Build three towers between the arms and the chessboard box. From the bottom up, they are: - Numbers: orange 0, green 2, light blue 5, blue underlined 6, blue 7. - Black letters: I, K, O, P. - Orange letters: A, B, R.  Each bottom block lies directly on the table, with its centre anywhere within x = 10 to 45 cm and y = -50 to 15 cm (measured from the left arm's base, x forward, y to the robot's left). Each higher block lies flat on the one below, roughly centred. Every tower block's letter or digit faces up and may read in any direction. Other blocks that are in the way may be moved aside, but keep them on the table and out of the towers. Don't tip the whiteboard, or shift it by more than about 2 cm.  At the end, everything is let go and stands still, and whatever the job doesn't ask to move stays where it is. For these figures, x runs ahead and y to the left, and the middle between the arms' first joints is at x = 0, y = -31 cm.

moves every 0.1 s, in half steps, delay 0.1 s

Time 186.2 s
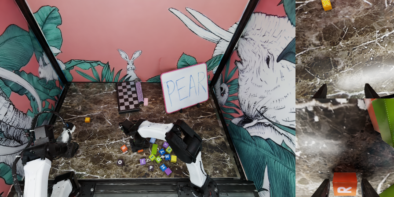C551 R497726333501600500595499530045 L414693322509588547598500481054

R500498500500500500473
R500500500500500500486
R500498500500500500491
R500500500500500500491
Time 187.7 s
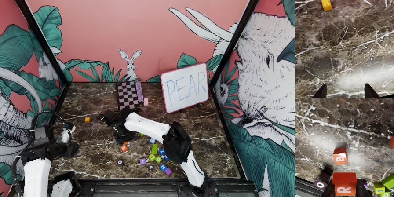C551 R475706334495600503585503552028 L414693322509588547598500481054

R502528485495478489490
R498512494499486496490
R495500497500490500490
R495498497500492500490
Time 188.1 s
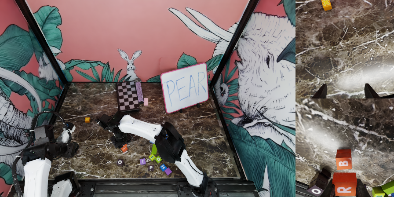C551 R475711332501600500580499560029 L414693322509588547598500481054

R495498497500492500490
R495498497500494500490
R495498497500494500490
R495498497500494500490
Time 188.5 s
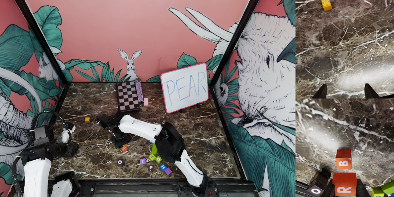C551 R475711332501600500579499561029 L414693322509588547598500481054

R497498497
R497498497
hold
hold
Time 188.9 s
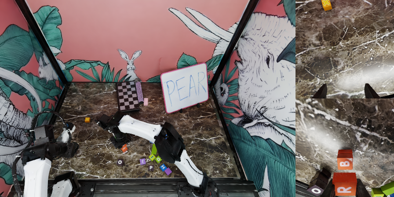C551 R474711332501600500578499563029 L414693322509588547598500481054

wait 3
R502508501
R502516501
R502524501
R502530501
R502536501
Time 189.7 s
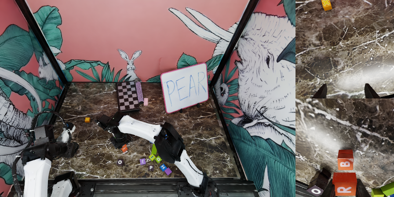C551 R474711332501600500578499563028 L414693322509588547598500481054

R499536504
R499534504
R499532504
R501528504
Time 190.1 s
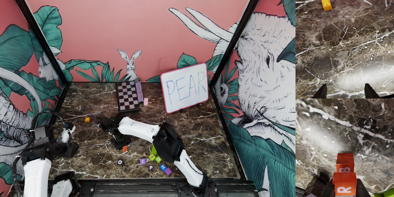C551 R474716332502600499577499563028 L414693322509588547598500481054

R501524504
R501518504
R501514504
R503512503
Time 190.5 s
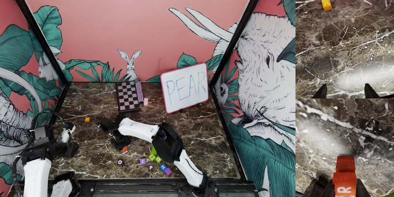C551 R474718332501600499577499563028 L414693322509588547598500481054

R502512501
R502512501
R502510501
R502506501
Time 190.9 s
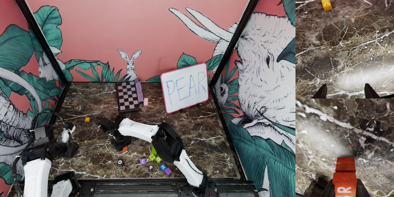C551 R474719332501600500577499563028 L414693322509588547598500481054

R502502501
R502502501
hold
R500502500500498500526
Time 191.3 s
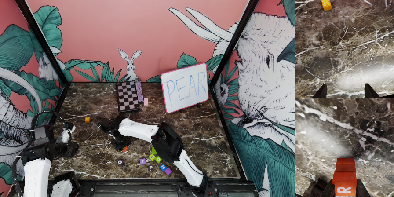C551 R474719332501600500577499563028 L414693322509588547598500481054

R499502498500498500526
R500500500500498500517
R498496501
R499494502
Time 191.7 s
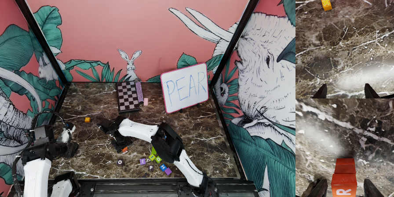C551 R475720332502600499577499564053 L414693322509588547598500481054

R498494501
R498484501
R498474501
R506438500501506502500
R513406501501510502500
R549398499501532502500
R584394498502552501500
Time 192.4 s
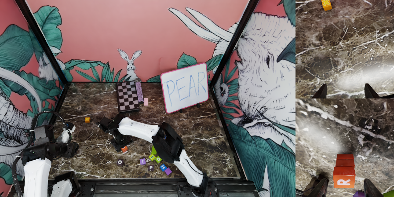C551 R475715332502600499578499563053 L414693322509588547598500481054

R634416497502582501490
R661444497502602501490
R672470499502614501489
R663480503505620505494
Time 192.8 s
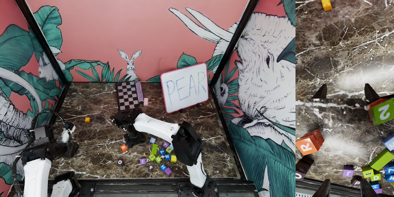C551 R493705331504600498592497538044 L414693322509588547598500481054

R653482506508622506500
R651484506510622508500
R632498505508610506500
R615516504507596504500
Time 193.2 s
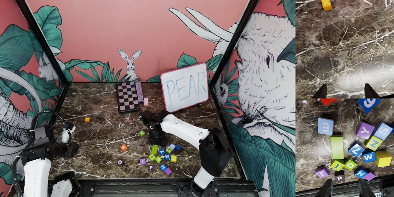C551 R525704330504600497596496472038 L414693322509588547598500481054

R571538503505566505500
R540554503505544505500
R510544508507524504500
R497528511508514506500
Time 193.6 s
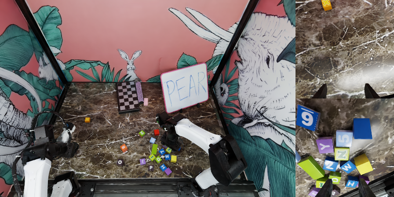C551 R538711329504600495582494442038 L414693322509588547598500481054

R491510513508510506500
R494504510505508505500
R499500502503506503500
hold
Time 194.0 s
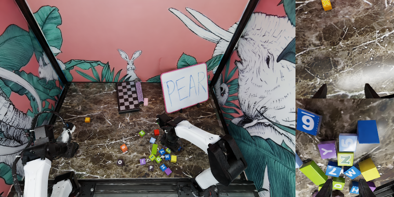C551 R537714330502600499580498440038 L414693322509588547598500481054

hold
hold
hold
hold
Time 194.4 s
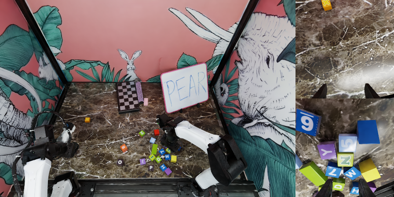C551 R537714330502600499580498440038 L414693322509588547598500481054

hold
R498496501
hold
hold
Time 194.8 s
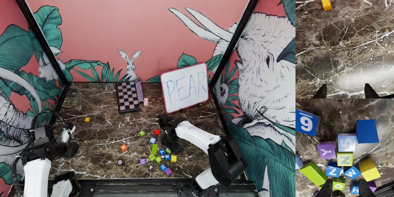C551 R538714330501600499579499438038 L414693322509588547598500481054

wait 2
R502512501
R503524503
R503534503
R501538504
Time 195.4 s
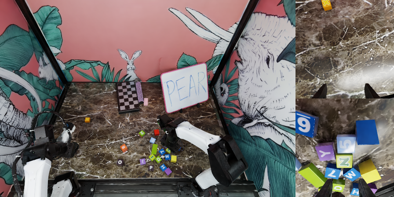C551 R538715330501600499578499438038 L414693322509588547598500481054

R497538505
R497536505
R497532505
R497528505
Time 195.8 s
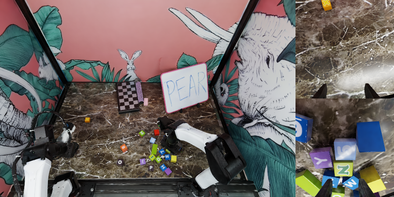C551 R538720330500600500578499438038 L414693322509588547598500481054

R499528502
R499526502
R500524500
R500524500
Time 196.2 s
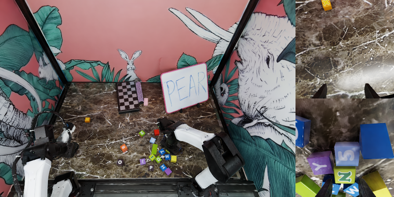C551 R538722331500600500578500438038 L414693322509588547598500481054

R500518500
R502516499
R502512499
R501510498
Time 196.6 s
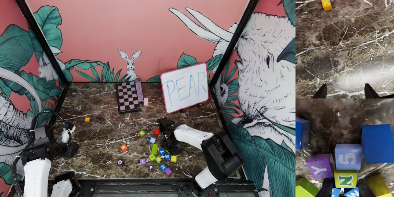C551 R538724331500600501578501437038 L414693322509588547598500481054

R501510498
R503510495
R501508498
R501504498
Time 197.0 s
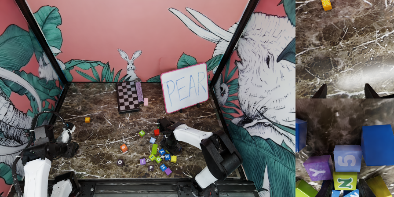C551 R538725331500600500578500437038 L414693322509588547598500481054

hold
hold
hold
R500502500499500498480
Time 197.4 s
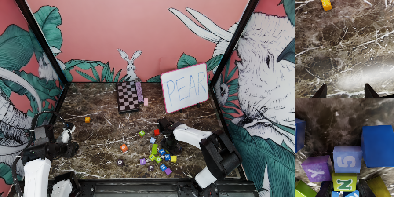C551 R538725331501600499578499438038 L414693322509588547598500481054

R500502500499500498480
R500500500500500500490
R500500500500502500491
R500500500500500500491
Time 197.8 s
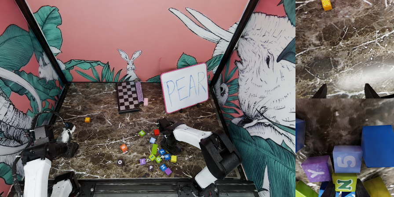C551 R538725330501600499579499438028 L414693322509588547598500481054

R500500500500500500491
R500490500
R500480500
R500440500
R501400502
R514378519502490501490
R530378527502480499490
R569428541497460497490
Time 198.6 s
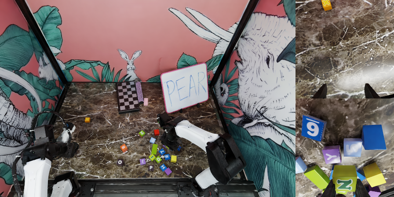C551 R537713334499600501580501439028 L414693322509588547598500481054

R591472554494440493490
R597526560495430495490
R584560564497424497490
R552576554502436499490
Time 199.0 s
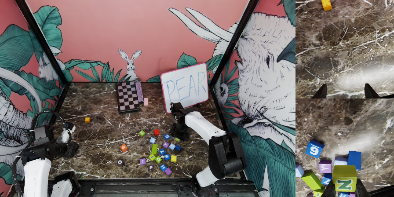C551 R552710343501600498590498456028 L414693322509588547598500481054

R528582542507450502490
R508560529509466502490
R501536525511480501490
R499518525511490503490
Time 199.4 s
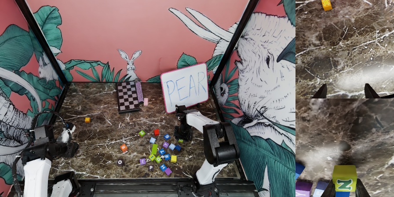C551 R557722346501600494597497475028 L414693322509588547598500481054

R499514519509494502490
R501510510504496501490
R502506506
R502502506
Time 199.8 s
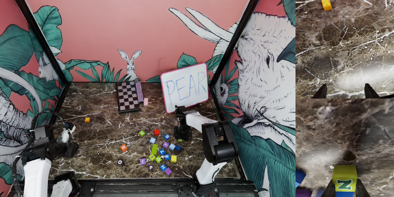C551 R557725348501600498598499480028 L414693322509588547598500481054

R502502506
R502502506
R501502504
R501502504
hold
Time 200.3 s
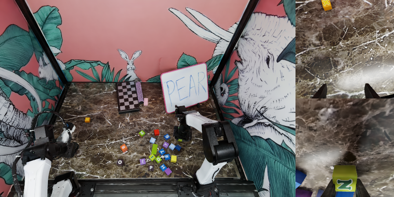C551 R557725348501600498598499480028 L414693322509588547598500481054

hold
hold
hold
R500500500500500500519
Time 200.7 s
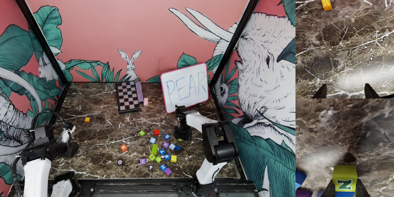C551 R557725349500600499598499480028 L414693322509588547598500481054

R500500500500502500519
R499500498500500500514
hold
R499496498
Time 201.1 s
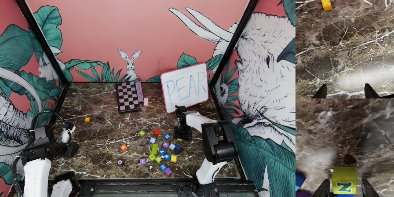C551 R557726349500600499598499480046 L414693322509588547598500481054

R500496500
R500484500
R500474500
R498440499500496500500
R496404501502492501500
R485396498506470500500
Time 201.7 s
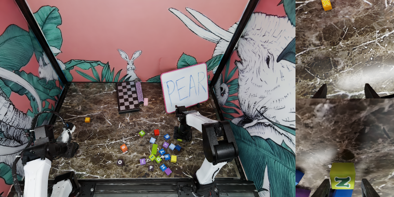C551 R557723348501600497598499481046 L414693322509588547598500481054

R477408484504448501500
R469446461498420499500
R462472452495400497500
R456482454498386499500
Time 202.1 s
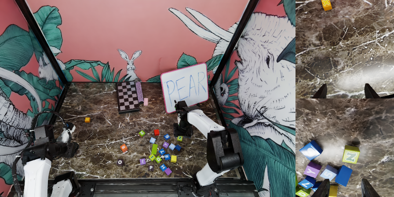C551 R553712347500600500600500505046 L414693322509588547598500481054

R456486454499380498500
R461492457499390498500
R469496463500400500500
R481508476500428500500
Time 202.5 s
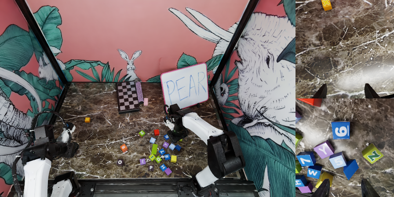C551 R546711341500600499582500557046 L414693322509588547598500481054

R489520484502452499500
R492520494502472501500
R492516502504484501500
R491506506505490503500
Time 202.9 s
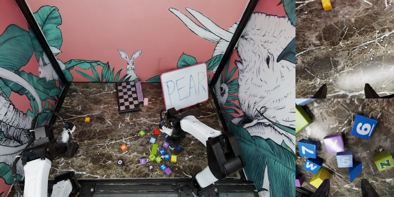C551 R545714337501600498567501574046 L414693322509588547598500481054

R491502506504494501500
R494500502
R494500500
R496500499
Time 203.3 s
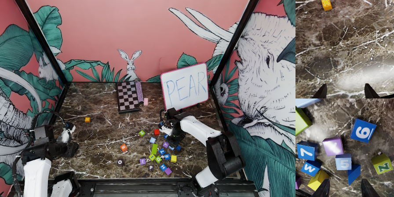C551 R545715338500600499566500575046 L414693322509588547598500481054

R496500499
hold
hold
hold
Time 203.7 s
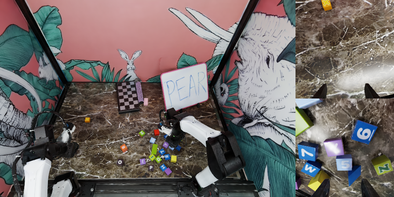C551 R545715338500600500565500576046 L414693322509588547598500481054

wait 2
R499514498500496500500
R499526496500492500500
R499538496500492500500
R499542502
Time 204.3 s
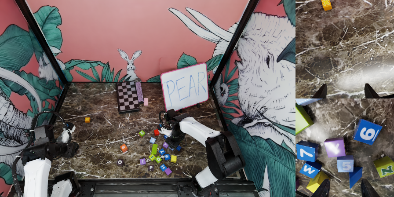C551 R545717337500600499563500578046 L414693322509588547598500481054

R498540507
R496534509
R496526509
R496522509
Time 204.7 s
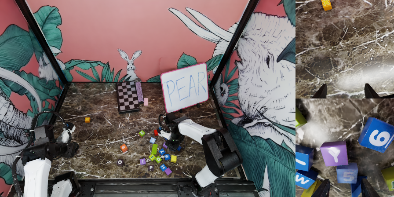C551 R545723337501600499561501579046 L414693322509588547598500481054

R498518507
R497518505
R499512504
R499508502
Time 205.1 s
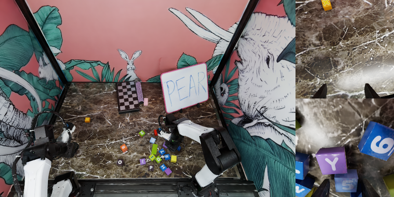C551 R545725337500600500561500579046 L414693322509588547598500481054

R499504502
hold
hold
hold
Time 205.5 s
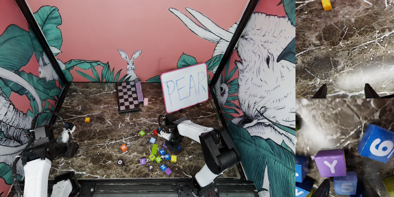C551 R544726338500600500561500579046 L414693322509588547598500481054

hold
hold
hold
hold
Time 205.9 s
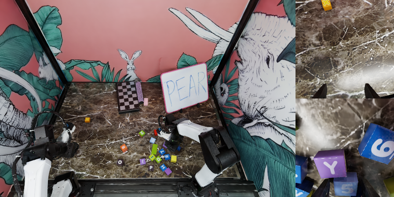C551 R544726338500600500561500579046 L414693322509588547598500481054

R500500500501502502473
R500500500501500502473
R500500500500500500485
R502500499500500500491
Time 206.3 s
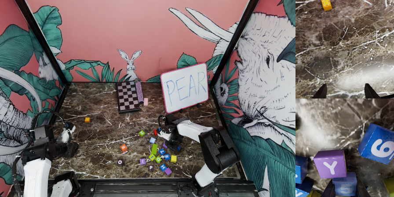C551 R544726338500600500561500579028 L414693322509588547598500481054

R502500499500500500491
R500500500500500500491
R500490500
R500480500
R500438500
R498398501
R475374513502502501490
R457374518501504502490
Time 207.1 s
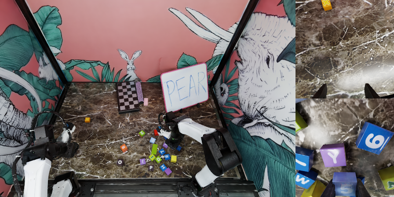C551 R544722338501600499561500579028 L414693322509588547598500481054

R415418523495508497490
R384456530491514496490
R352490543488520495490
R341498554493524496490
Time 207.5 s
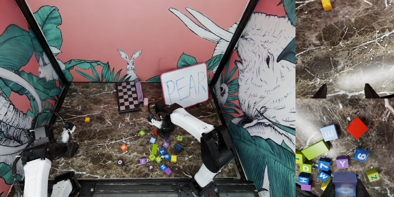C551 R527706346499600503560499580028 L414693322509588547598500481054

R355494554497526497490
R374492547498526499490
R424504525495522497490
R461518509495518495490
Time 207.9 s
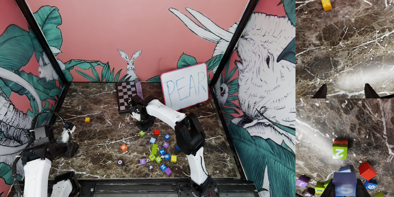C551 R502707357498600502565499576028 L414693322509588547598500481054

R493522496495512495490
R498516494495508497490
R499508496498506499490
R499506496
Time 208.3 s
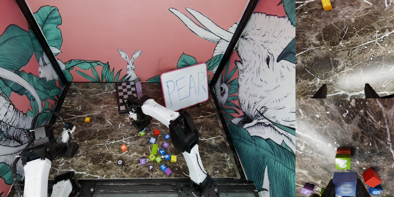C551 R499710357500600501569499573028 L414693322509588547598500481054

R499506496
R497506497
R497506497
R499506496
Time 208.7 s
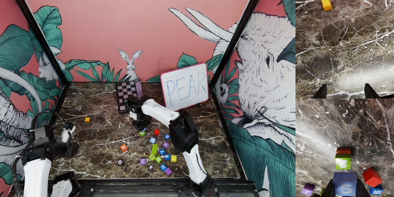C551 R499710357500600501569499572028 L414693322509588547598500481054

R499504496
hold
hold
hold
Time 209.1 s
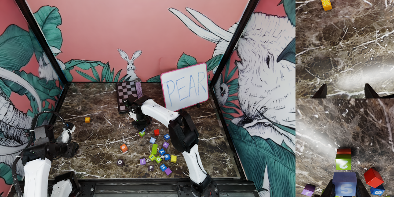C551 R499711357501600500570499571028 L414693322509588547598500481054

hold
R499508498500502500490
R499516496500506500490
R499522496
R496522499
R495524504
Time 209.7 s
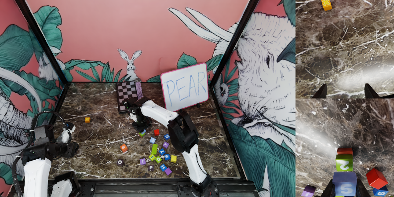C551 R500713356502600499572499570028 L414693322509588547598500481054

R493526506
R495524505
R496522507
R494516508
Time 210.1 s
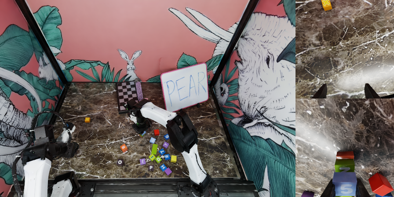C551 R500716355502600499572499569028 L414693322509588547598500481054

R494514508
R495508505
R497506505
R497502503
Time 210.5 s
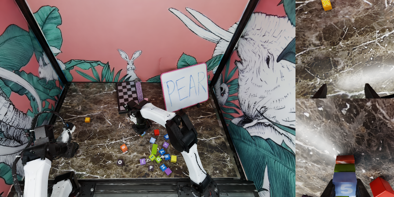C551 R499719356501600499572499569028 L414693322509588547598500481054

R499502502
R499502502
R497502505
R497502503
hold
R499502502500500500526
R500502500500500500526
R501500502500500500517
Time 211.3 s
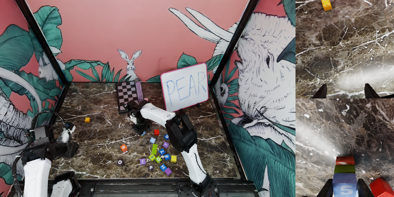C551 R499719356501600500572499569036 L414693322509588547598500481054

hold
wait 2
R502486499
R502476499
R508442500
